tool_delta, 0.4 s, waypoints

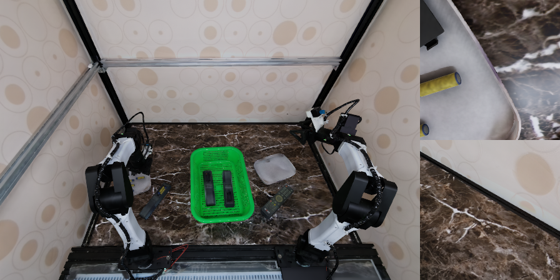R 396 607 588, -63 34 70, 74 0 67, 75. L -306 785 464, -1 100 3, 98 1 -19, 39. Camera 881, 1 76 65, 100 -1 0

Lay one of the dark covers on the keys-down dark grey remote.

R500500500500500500499 L542406507501500454501
